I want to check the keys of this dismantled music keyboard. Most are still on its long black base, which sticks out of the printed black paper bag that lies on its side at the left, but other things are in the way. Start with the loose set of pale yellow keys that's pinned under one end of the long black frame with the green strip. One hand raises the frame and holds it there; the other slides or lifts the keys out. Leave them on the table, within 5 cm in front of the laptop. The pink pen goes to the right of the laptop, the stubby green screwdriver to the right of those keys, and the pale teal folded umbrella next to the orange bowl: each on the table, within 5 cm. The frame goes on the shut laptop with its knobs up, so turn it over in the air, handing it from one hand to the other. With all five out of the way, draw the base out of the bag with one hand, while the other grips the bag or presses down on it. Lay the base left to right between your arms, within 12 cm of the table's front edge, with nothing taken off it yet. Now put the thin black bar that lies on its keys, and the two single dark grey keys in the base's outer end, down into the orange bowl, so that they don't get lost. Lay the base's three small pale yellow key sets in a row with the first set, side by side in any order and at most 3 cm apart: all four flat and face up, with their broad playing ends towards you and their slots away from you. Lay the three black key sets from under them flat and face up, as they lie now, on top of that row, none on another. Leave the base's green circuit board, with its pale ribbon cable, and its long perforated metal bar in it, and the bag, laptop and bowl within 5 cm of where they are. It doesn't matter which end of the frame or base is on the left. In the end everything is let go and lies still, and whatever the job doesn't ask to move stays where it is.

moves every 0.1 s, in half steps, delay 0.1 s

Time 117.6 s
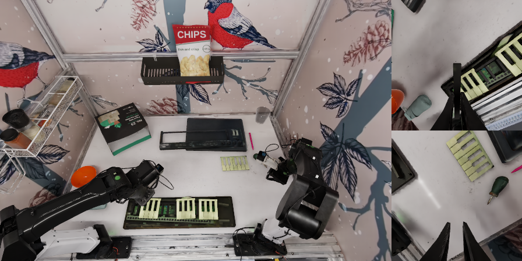C549 R582690349472594518556501583020 L445684332501593537581520446010

L429482537522468492500
L429484537522468492500
L432486534521470494500
L431484536521470494500
L428482539523470495500
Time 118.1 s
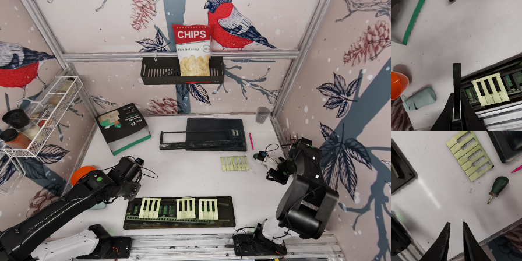C549 R582690349472594518556501583020 L432684337496590543592520465010

L433484537520474496500
L431484536522474497500
L430482538523474495500
L437484536520476496500
L437480538523476495500
